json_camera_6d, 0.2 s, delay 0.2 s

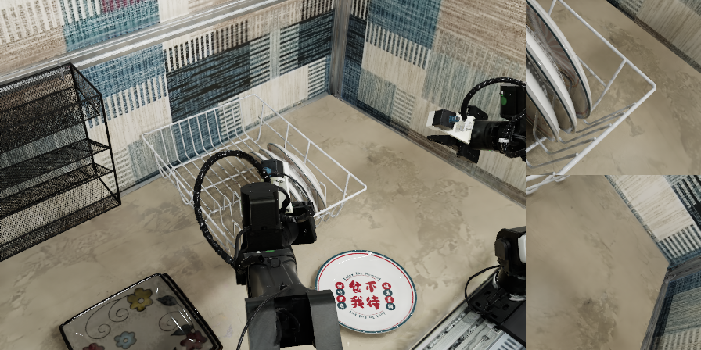R 357 -88 1133, -66 -11 75, 25 -97 8, 22. L 71 61 997, 42 -31 85, 87 -13 -48, 28. Camera 910, 1 -75 -66
{"right": {"position": [0.357, -0.088, 1.133], "rotation": [-0.711, -0.236, -0.662, 0.250, -0.965, 0.076], "gripper": 0.022}, "left": {"position": [0.071, 0.061, 0.997], "rotation": [-0.258, -0.941, -0.219, 0.869, -0.127, -0.478], "gripper": 0.028}}

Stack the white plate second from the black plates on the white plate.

{"right": {"position": [0.357, -0.088, 1.133], "rotation": [-0.711, -0.235, -0.663, 0.250, -0.965, 0.075], "gripper": 0.023}, "left": {"position": [0.043, 0.028, 1.027], "rotation": [-0.601, -0.793, -0.105, 0.749, -0.511, -0.422], "gripper": 0.028}}
